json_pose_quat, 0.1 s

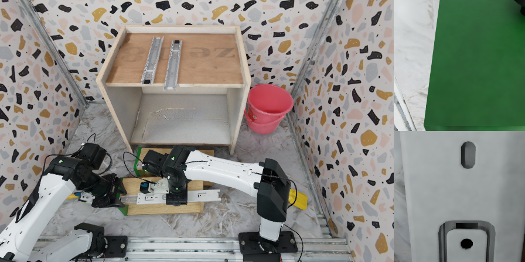R 127 17 144, -1 9 -100, 100 2 -1, 49. L 121 204 151, -2 -42 -91, 100 0 -2, 41. Camera -160 -49 878, 62 -1 -79, -2 -100 0
{"right": {"position": [0.127, 0.017, 0.144], "rotation": [0.036, -0.700, -0.713, -0.026], "gripper": 0.049}, "left": {"position": [0.121, 0.204, 0.151], "rotation": [0.146, 0.691, 0.690, -0.159], "gripper": 0.041}}

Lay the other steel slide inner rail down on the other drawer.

{"right": {"position": [0.128, 0.017, 0.141], "rotation": [0.033, -0.699, -0.713, -0.028], "gripper": 0.048}, "left": {"position": [0.125, 0.203, 0.144], "rotation": [0.152, 0.683, 0.699, -0.150], "gripper": 0.040}}
